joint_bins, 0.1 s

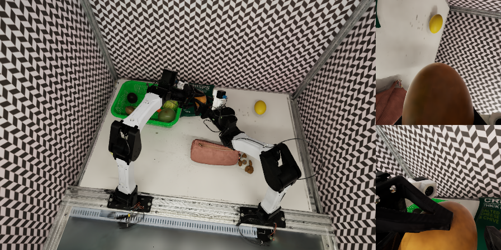R joints 35 106 63 44 -5 26, 449 22 241, 78 63 -1, 56 -70 -44, 84. L joints -17 113 101 -30 51 -66, 452 33 240, 22 -88 -43, 28 -36 89, 49. Camera -129 42 978, 51 3 -86, 10 -99 2

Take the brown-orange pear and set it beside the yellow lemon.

128 128 128 128 128 128 230 128 128 128 128 128 128 17
